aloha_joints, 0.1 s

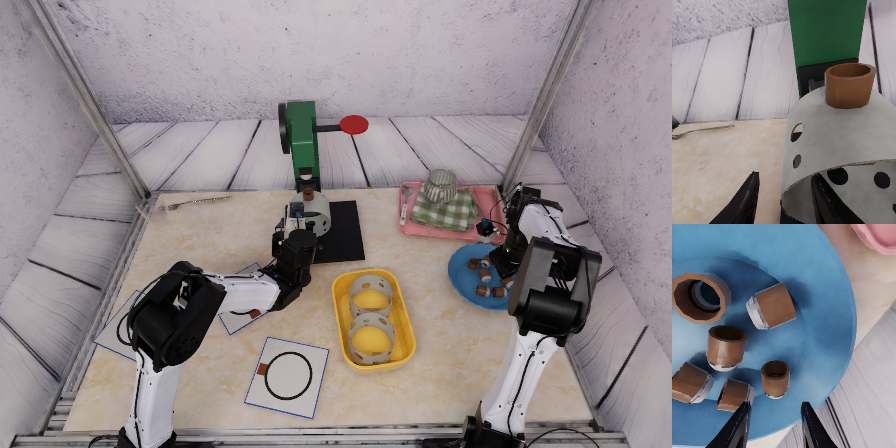R joints -19 121 95 -59 6 -48, 396 -476 65, 6 -17 -98, 45 -88 18, 35. L joints -40 122 70 34 -46 -3, 497 65 149, 98 15 -16, 12 -98 -18, 37. Camera -133 -49 875, 65 0 -76, -2 -100 -2
[-0.691, 2.125, 1.219, 0.600, -0.808, -0.058, 0.42, -0.335, 2.104, 1.657, -1.031, 0.102, -0.843, 0.40]

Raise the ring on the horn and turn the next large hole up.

[-0.689, 2.122, 1.216, 0.599, -0.805, -0.065, 0.00, -0.368, 2.189, 1.759, -1.142, 0.006, -0.869, 0.40]
